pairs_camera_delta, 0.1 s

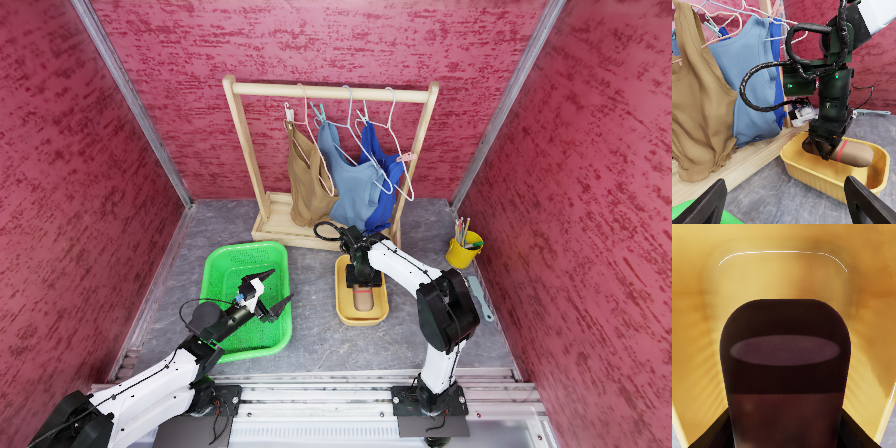R 83 196 905, 0 56 83, 100 -3 2, 63. L -150 161 744, 77 -53 36, 64 69 -34, 85. Camera 899, 3 -64 -77

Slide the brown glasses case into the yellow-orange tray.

R: position x=-5 y=+22 z=+33 rotation rx=+0.7 ry=-0.4 rz=+0.5 grip=-11 | L: position x=-88 y=-16 z=+28 rotation rx=-6.0 ry=-10.0 rz=-11.5 grip=+1
